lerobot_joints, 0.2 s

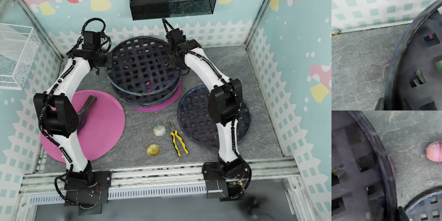R joints 24 120 114 -57 12 27, 483 -139 168, 49 -3 -87, -13 -99 -4, 17. L joints -12 115 104 -39 -4 0, 530 214 181, 64 -5 -77, -14 -99 -5, 18. Camera -139 -50 899, 46 -1 -89, -6 -100 -2
{"right_j1.pos": 23.7, "right_j2.pos": 119.5, "right_j3.pos": 113.6, "right_j4.pos": -56.8, "right_j5.pos": 12.2, "right_j6.pos": 27.3, "right_grip.pos": 19, "left_j1.pos": -11.7, "left_j2.pos": 114.8, "left_j3.pos": 103.8, "left_j4.pos": -39.0, "left_j5.pos": -4.1, "left_j6.pos": 0.2, "left_grip.pos": 19}

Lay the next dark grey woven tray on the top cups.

{"right_j1.pos": 23.7, "right_j2.pos": 120.2, "right_j3.pos": 110.4, "right_j4.pos": -54.2, "right_j5.pos": 14.9, "right_j6.pos": 28.7, "right_grip.pos": 4, "left_j1.pos": -11.4, "left_j2.pos": 117.1, "left_j3.pos": 100.4, "left_j4.pos": -33.1, "left_j5.pos": -0.3, "left_j6.pos": -0.1, "left_grip.pos": 5}
